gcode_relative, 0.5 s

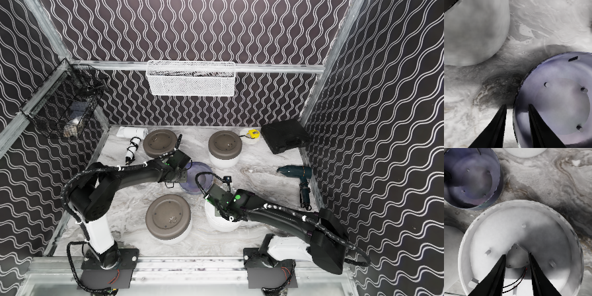R 175 -135 92, 42 7 -90, 5 -100 -6, 36. L 350 85 36, 47 -1 -88, 0 -100 1, 34. Camera -153 -94 885, 62 -3 -78, -1 -100 3

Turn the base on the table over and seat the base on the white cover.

T1 G91 G1 X0.4 Y0.1 Z0.6 A-0.1 B-0.1 C-0.2 S54.1
T2 G91 G1 X0.6 Y-0.1 Z0.2 A0.0 B0.0 C0.0 S34.2
